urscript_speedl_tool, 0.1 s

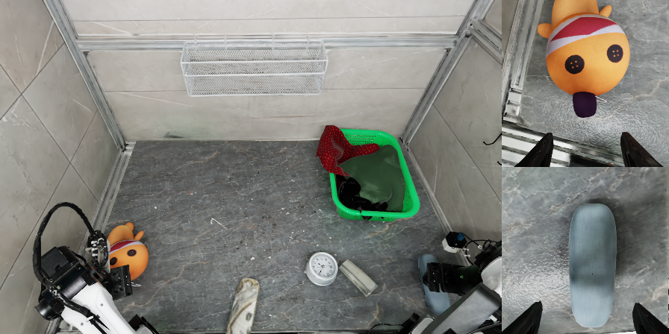R 502 784 267, 2 96 27, 99 2 -15, 86. L -341 731 246, -10 92 38, 96 0 26, 63. Camera 860, 0 76 65, 100 1 0

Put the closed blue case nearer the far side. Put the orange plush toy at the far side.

speedl(in_tool([0.005, 0.003, 0.103, 0.03, -0.02, -0.01]), a=5) # right
rq_move(16) # right
speedl(in_tool([-0.002, 0.010, 0.102, -0.04, 0.01, 0.00]), a=5) # left
rq_move(77) # left
